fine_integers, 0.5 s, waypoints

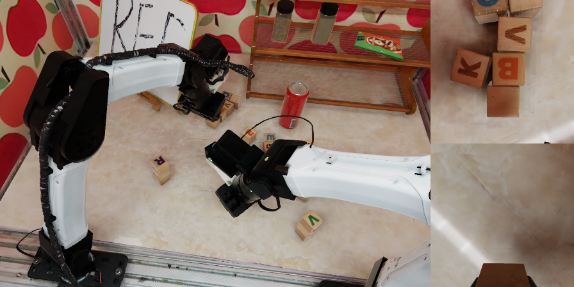R 177 -11 67, 23 24 -94, 72 -70 0, 30. L 407 79 77, 31 -14 -94, -41 -91 0, 45. Camera -118 -8 695, 57 7 -82, 12 -99 0
17739,-1063,6655,-27390,-11593,-4732,2985,40679,7857,7676,29544,-6263,5212,4486

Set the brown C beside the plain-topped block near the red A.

18735,671,4255,-27438,-11523,-4688,1788,41522,7557,5876,29575,-6313,5220,4580
